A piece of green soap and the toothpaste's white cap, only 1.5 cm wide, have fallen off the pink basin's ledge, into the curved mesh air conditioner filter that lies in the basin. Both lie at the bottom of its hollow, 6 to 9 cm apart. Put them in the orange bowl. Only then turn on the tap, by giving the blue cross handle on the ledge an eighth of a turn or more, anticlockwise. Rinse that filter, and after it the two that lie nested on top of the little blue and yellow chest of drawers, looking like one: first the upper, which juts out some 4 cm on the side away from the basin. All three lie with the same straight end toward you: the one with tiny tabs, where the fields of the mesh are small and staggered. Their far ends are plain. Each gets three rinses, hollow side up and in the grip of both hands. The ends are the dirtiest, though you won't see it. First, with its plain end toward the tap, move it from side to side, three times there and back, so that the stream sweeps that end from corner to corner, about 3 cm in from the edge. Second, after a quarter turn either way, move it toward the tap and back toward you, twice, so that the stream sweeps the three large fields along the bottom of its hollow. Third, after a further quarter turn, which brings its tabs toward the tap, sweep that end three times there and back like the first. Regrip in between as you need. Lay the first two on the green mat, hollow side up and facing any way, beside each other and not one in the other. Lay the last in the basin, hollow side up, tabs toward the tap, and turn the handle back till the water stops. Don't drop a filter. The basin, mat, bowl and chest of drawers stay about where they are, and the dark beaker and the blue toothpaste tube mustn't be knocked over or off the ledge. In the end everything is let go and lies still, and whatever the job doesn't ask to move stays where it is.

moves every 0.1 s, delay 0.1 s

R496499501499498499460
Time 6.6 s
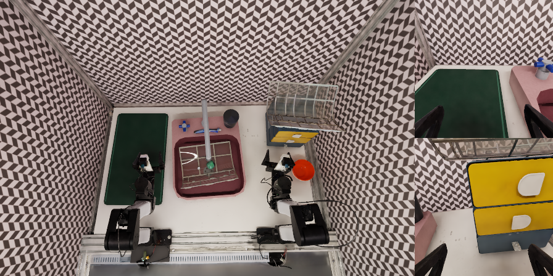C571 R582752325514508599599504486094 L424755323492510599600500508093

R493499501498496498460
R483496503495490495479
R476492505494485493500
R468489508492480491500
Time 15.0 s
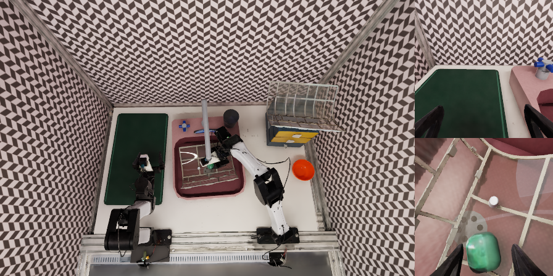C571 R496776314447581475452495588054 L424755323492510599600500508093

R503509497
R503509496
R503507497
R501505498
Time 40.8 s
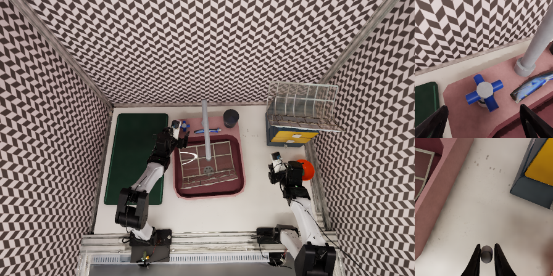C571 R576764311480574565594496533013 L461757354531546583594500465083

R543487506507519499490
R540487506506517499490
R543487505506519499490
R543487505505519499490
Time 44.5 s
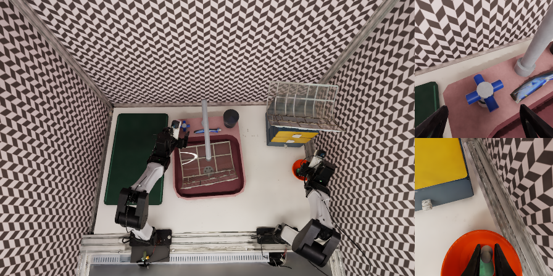C571 R623767315525573563594497467013 L461757354531546583594500465083

R495529503493496504490
R494522500495496503490
R495512500497497502490
R495506501499497501490
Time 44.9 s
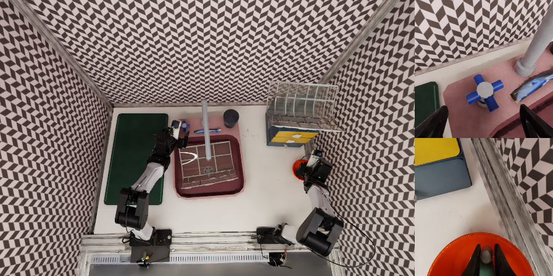C571 R623775316522578558595498468013 L461757354531546583594500465083

R495503501499497501514
R495503500499497501510
R494504500499497501508
R494504499499497501500
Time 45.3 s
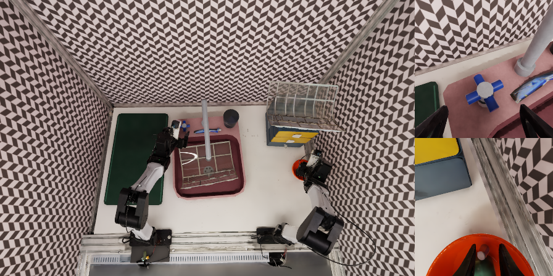C571 R624776316521578559595498468023 L461757354531546583594500465083

R494504499499497501500
R495504499
R496498499500498500500
R497492499502499499500
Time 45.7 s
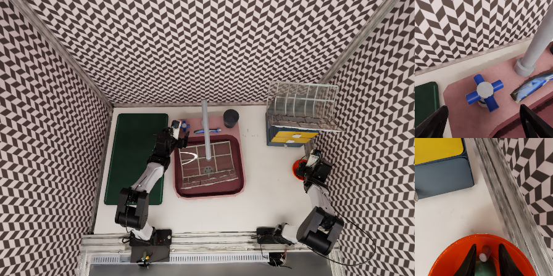C571 R623776316520578559595498470023 L461757354531546583594500465083

R499476500506500497500
R501460502511500495500
R498447496512500494500
R495444489511499494500
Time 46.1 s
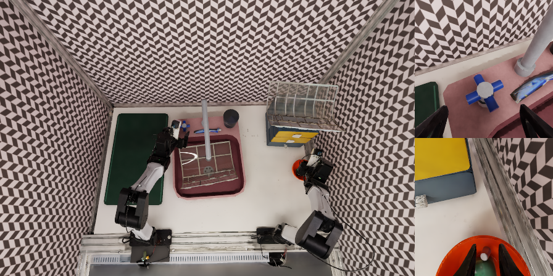C571 R623769317522573564596497471023 L461757354531546583594500465083

R486457480506495495500
R478470476502490496500
R468487476498484496500
R462501478496480495500
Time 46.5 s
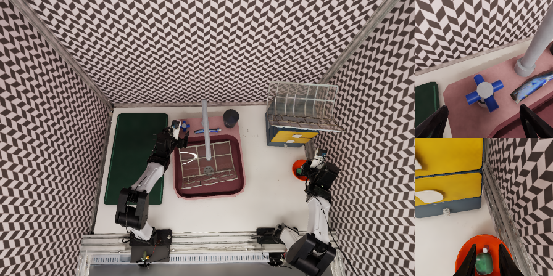C571 R619752315523563574597492477023 L461757354531546583594500465083

R457509480496476494500
R456509481497474493500
R457505483499474492500
R457502484500474492500
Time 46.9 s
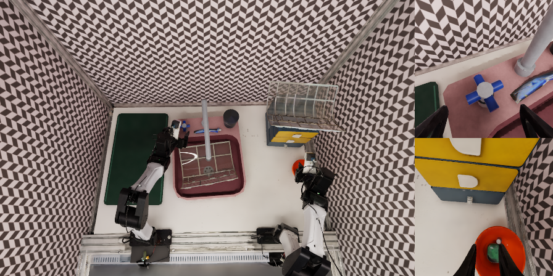C571 R607751311510563577599485499023 L461757354531546583594500465083

R457502484500474492500
R457503483499474492500
R458504482499474492528
R458504482499474492528
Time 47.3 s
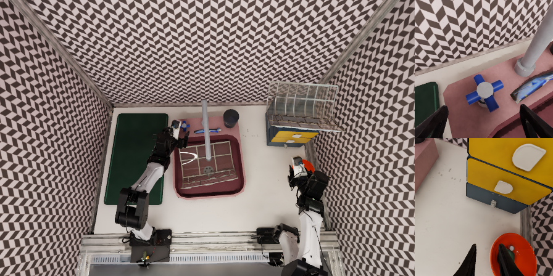C571 R594749308495561579594475525029 L461757354531546583594500465083

R458505482498474492515
R458504481498474492500
R459504481498474492500
R460501481500475492500
